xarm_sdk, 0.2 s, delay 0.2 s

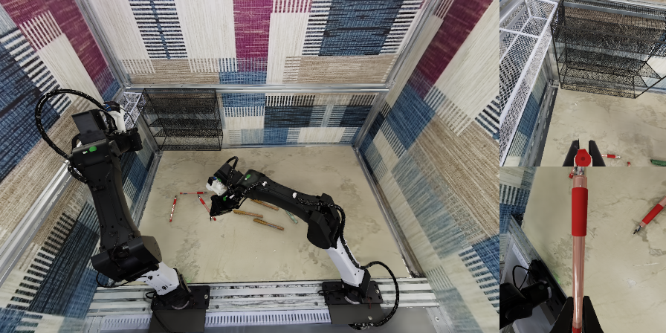R 254 193 154, -14 63 -76, 47 -63 -61, 8. L 413 432 409, 86 2 -52, 8 -99 9, 9. Camera -119 58 888, 63 -1 -78, -3 -100 -1
right.set_servo_cartesian([253.5, 193.1, 154.0, -141.4, -12.4, 27.1])
right.set_gripper_position(71)
left.set_servo_cartesian([413.2, 431.9, 408.7, 170.0, -58.3, 13.2])
left.set_gripper_position(79)

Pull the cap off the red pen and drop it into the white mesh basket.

right.set_servo_cartesian([278.9, 198.0, 177.6, -126.8, -19.7, 32.5])
right.set_gripper_position(0)
left.set_servo_cartesian([343.6, 531.2, 441.5, 189.0, -56.6, 16.5])
left.set_gripper_position(0)
